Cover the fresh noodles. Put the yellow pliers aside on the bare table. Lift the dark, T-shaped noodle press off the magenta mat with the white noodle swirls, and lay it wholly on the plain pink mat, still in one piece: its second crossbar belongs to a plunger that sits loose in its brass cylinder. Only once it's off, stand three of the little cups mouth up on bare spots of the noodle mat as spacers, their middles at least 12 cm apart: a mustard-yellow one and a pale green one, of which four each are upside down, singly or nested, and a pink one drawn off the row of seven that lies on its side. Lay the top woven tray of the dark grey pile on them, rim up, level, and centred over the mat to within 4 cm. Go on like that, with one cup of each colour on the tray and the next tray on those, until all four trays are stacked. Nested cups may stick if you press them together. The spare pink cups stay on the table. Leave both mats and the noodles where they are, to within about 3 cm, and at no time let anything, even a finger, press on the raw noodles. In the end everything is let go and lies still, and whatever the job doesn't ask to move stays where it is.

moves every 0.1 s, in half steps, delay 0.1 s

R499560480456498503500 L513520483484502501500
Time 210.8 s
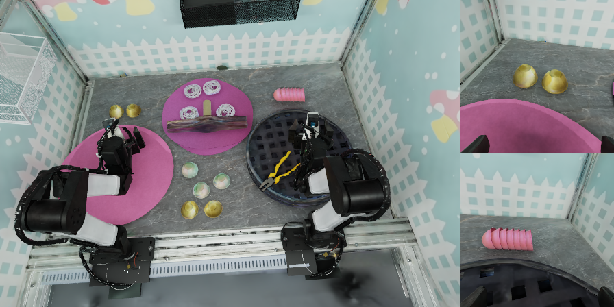C563 R564689383518511598598486484093 L398698379471532590595501530093

R501618458413496509500 L528540466468502504500
R507574458401498518500 L565528452464510506500
R510518465402500524500 L594508446463516508500
R517466477402502528500 L616486445467522508493
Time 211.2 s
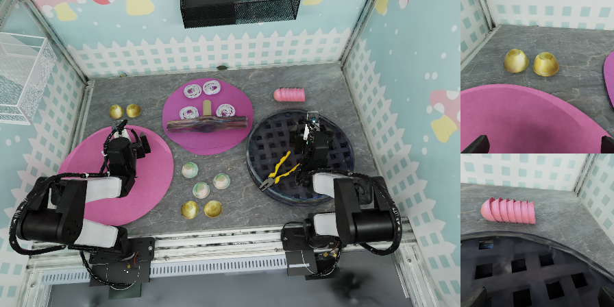C563 R566694382516540590598486489093 L408700374478543587597507521093

R521428479402504532500 L623474450467522508493
R525422488408506532500 L629472452467524508492
R523428491414506531500 L629478448467524510500
R515464487428504526500 L628490444465524512495
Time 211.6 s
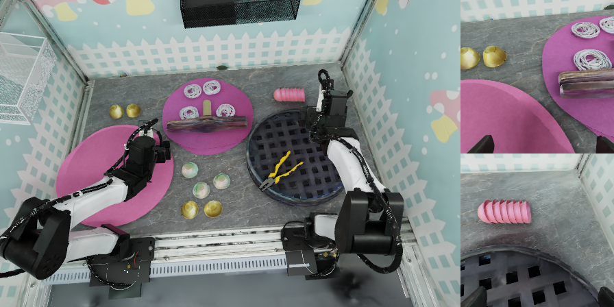C563 R572673390513566574599494488093 L435694368496553584600510499083

R503500476443502519500 L628494442465524512500
R494528464459500514500 L628500446463524514495
R492522469473500510500 L628506444463526514500
R495510478486500507500 L628508444463526514494
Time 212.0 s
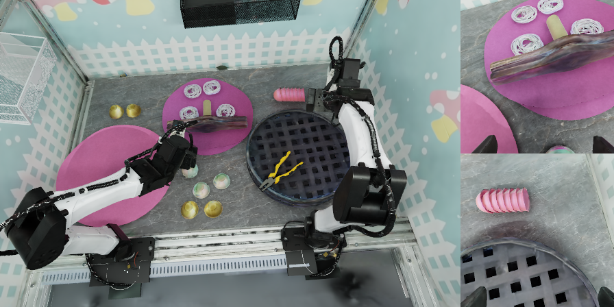C563 R573673388509581558599497488093 L460691360509566575597512477078

R497500490494500506500 L632508442463528514500
R498494498 L636508440461530514495
R500492502 L636510438461532514500
R500492502 L632512436459532514500
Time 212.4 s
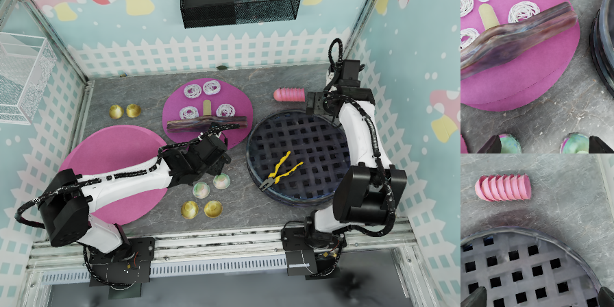C563 R572674386508583555599498489093 L483691353517576562591512460072

R500494502 L630516434459532516500
L630516436461532516500
L630518436463532516500
L620514445467528512500
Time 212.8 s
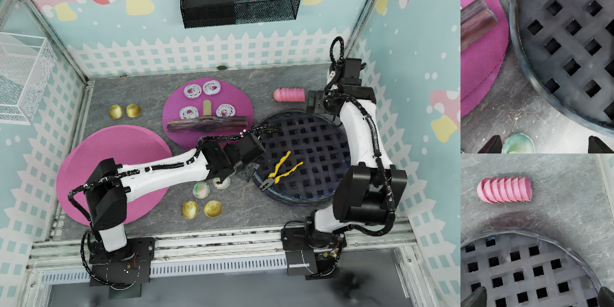C563 R572673387507583555599499489093 L509692346524586545581507442072

L609512453471526510500
L578508467479520509500
L556508475486516507500
L519510481489510509500
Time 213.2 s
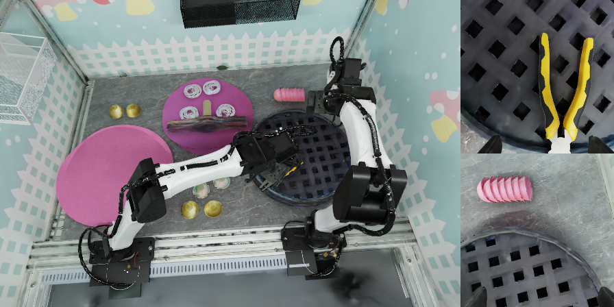C563 R572673387507583555599499488093 L529692341530590532574500432072

L501510486493506510500
L493510490495504510500
L495508492498502508500
L498506494
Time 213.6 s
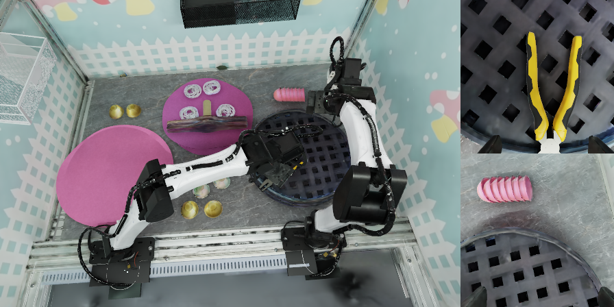C563 R572673387507583555599499488093 L531692339529591529572499431071

L498508494
L498508496
L498506498
hold
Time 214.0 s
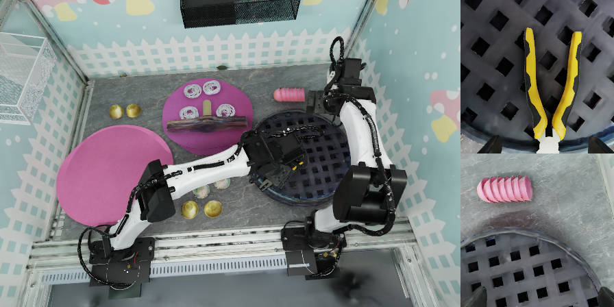C563 R572673387507583555599499488093 L531693339527592528571500430071

hold
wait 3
L514512501502502496500
L526526498502504492500
L524546495502504494500
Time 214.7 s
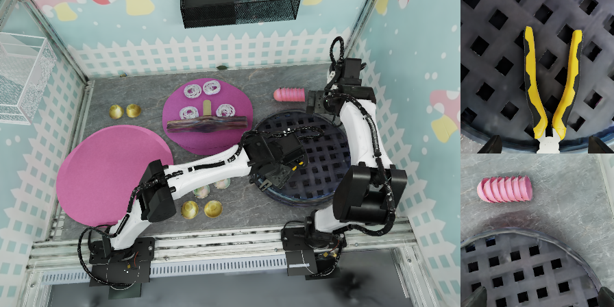C563 R572673387507583555599499488093 L532693339528592528571500430071

L512566493
L502564494498502502500
L502552498
L504532502
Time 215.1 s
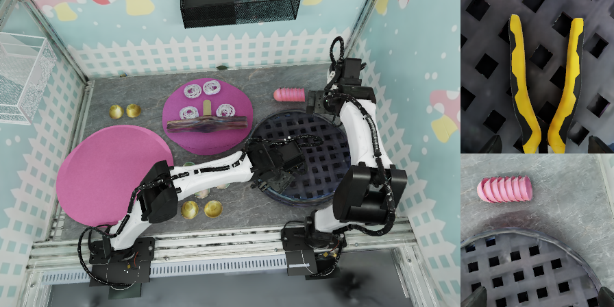C563 R572673387507583555599499488093 L532701337527592527570500429071

L500528500500500500500
L498522500
L500516500
L498516500
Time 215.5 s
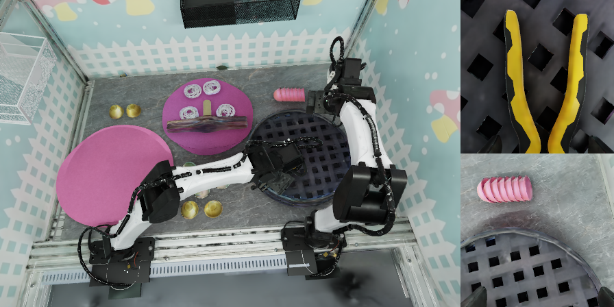C563 R572673387507583555599499488093 L533703338528592528570500429071

L498516500
L498514500500500500482
L498514500500500500482
L496512500498500502474
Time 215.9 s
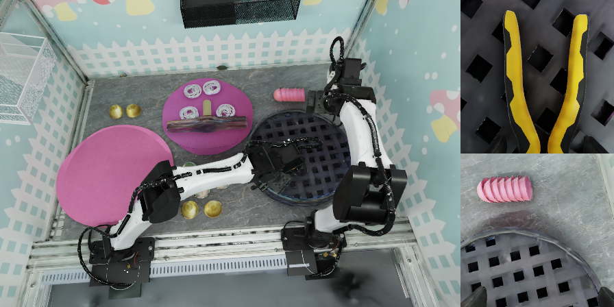C563 R572673387507583555599499488093 L533704338528592528570500429054

L498506500498500500483
L500502500500500500475
L502500500500500500483
L498502496498500502486
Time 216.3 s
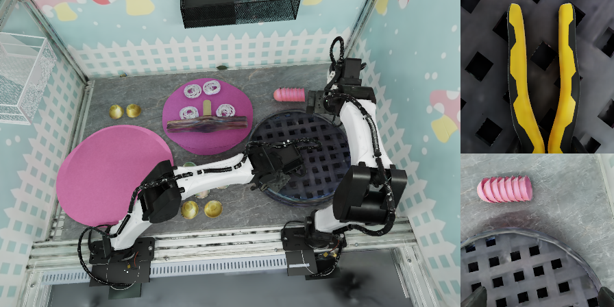C563 R572673387507583555599499488093 L532705338527592528570501429036

L494504494496500504486
L492492494496500504486
L492482494
L492468496
L494454496
L500444500500500498490
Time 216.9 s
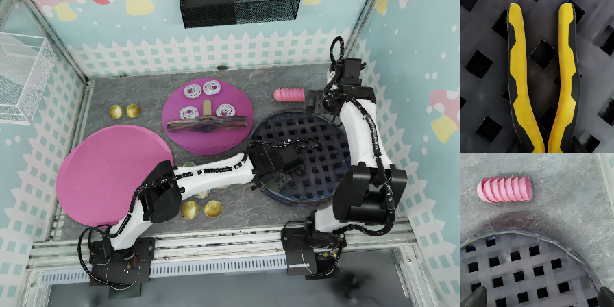C563 R572673387507583555599499488093 L532704337525593526570501428036

L508436504502500494490
L510444507504498492490
L509450509505498490490
L508462506504498492490
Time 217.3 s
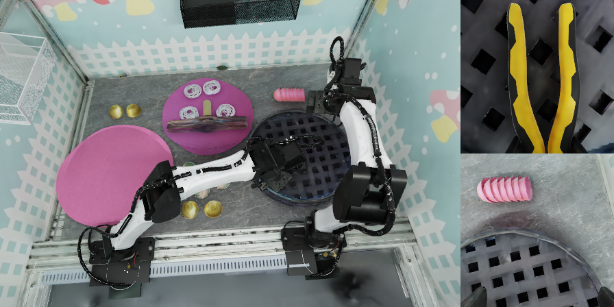C563 R572673387507583555599499488093 L532701337525594525570501428036

L506464506504498492490
L506464506504498492490
L508464506504498492490
L506464506504498492490
L508466506504498492490
L506470506504498494490
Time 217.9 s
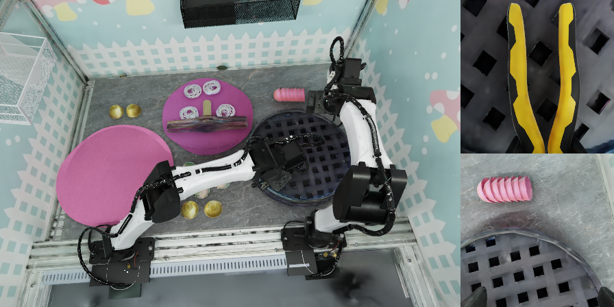C563 R572673387507583555599499488093 L532700337525593525570501428036

L504474504504500494490
L502480504
L498486504
L498486504
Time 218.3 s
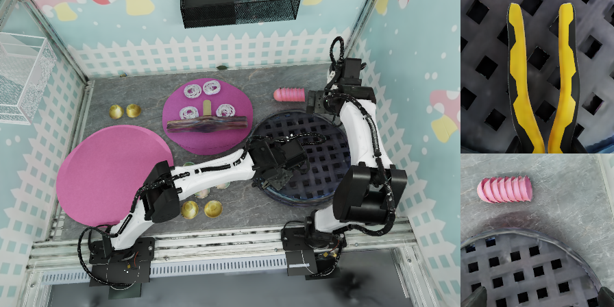C563 R572673387507583555599499488093 L533698337527593526570500428036

L500488502
L500496500
L500504500
L498510500
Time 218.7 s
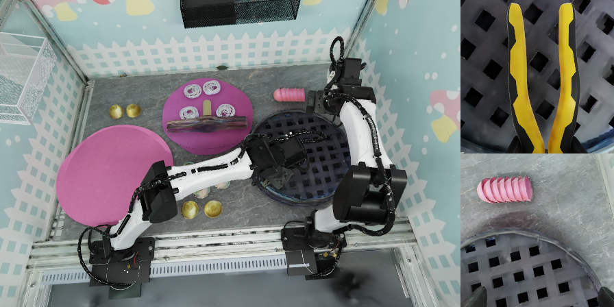C563 R572673387507583555599499488093 L533696337528592527570500428036

L498510500
L498508500
L500504500
hold
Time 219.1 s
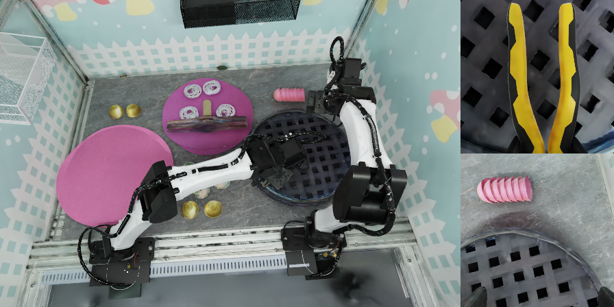C563 R572673387507583555599499488093 L533696337528592527570500428036

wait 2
L507500490500524500490
L511498479500550500490
L504494468498576500490
L499484458498594498490
L487474455496604496490
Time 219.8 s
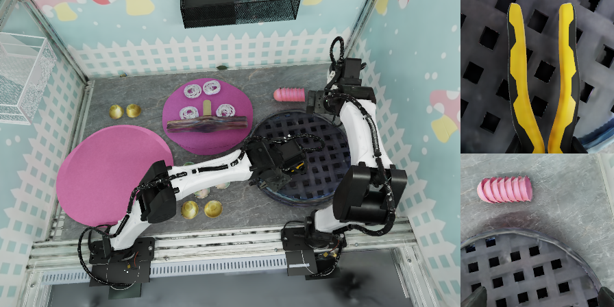C563 R572673387507583555599499488093 L532699333531593518547502412036

L479470457496610494490
L465472450496616494490
L450478439494618496490
L434484430492622498490
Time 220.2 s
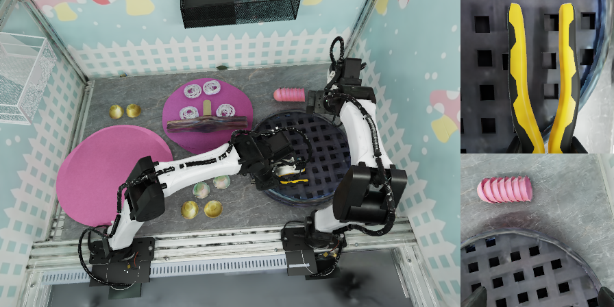C563 R572673387507583555599499488093 L527695330536593502498503400036

L428484425492624498490
L424496439490626497490
L421508451490626497490
L425538485488620499490
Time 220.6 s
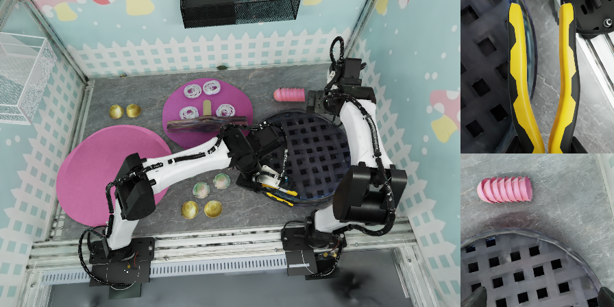C563 R572673387507583555599499488093 L517694324531594484444504418036

L429560512486614501490
L450588535484596501490
L463608546482580503490
L473604520478558505490
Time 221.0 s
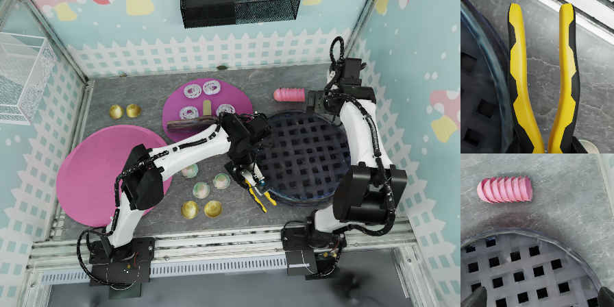C563 R572673387507583555599499488093 L510703334520595475412506452036

L478586495478540505490
L482562471478524505490
L486550465478514505490
L486550463476506507490
